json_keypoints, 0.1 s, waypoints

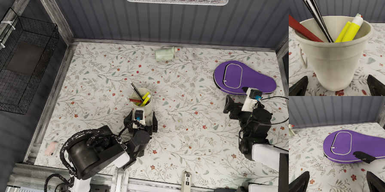R 376 -334 104, 94 -5 -34, -9 -99 -10, 94. L 332 78 46, 97 -7 -24, -7 -100 0, 94. Camera 5 3 873, 45 7 -89, 3 -100 -7
{"right": {"points": [262.7, -327.8, 144.2, 380.6, -277.2, 109.5, 370.5, -390.4, 98.3]}, "left": {"points": [215.6, 85.6, 74.9, 327.8, 20.7, 45.5, 335.6, 134.6, 45.6]}}

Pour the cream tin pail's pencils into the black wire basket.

{"left": {"points": [250.1, 80.2, 68.8, 364.7, 18.5, 41.9, 369.9, 132.6, 44.7]}}
